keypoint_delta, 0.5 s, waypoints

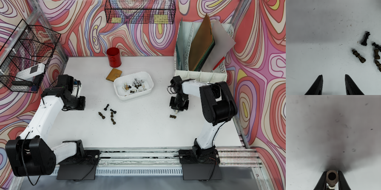R 195 866 466, 0 100 -1, 96 0 -27, 17. L -338 742 429, 0 94 33, 100 0 -1, 38. Camera 879, -1 83 56, 100 1 0

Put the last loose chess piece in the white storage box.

R470433515499498517488500524 L500500500505500499496500500
